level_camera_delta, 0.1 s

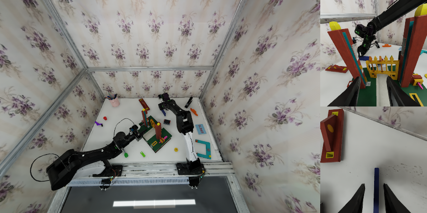R 12 819 693, -30 80 52, 89 3 46, 33. L -128 697 379, 71 8 70, 69 15 -71, 49. Camera 883, 0 76 65, 100 0 0

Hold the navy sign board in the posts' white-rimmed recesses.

R496518516503503498501 L500500500500500500501
